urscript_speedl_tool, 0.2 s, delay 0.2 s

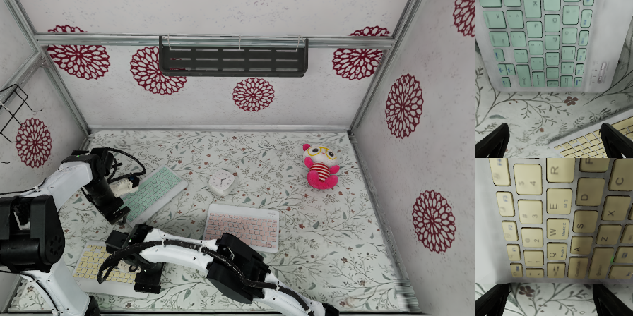R -233 867 261, -5 100 1, 10 0 99, 82. L -397 820 438, -2 100 -3, 76 0 -66, 92. Camera 881, 1 77 63, 100 -1 0

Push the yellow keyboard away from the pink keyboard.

speedl(in_tool([0.066, 0.002, 0.010, 0.00, 0.28, 0.03]), a=5) # right
rq_move(31) # right
speedl(in_tool([0.000, 0.000, 0.000, 0.00, 0.00, 0.00]), a=5) # left
rq_move(1) # left
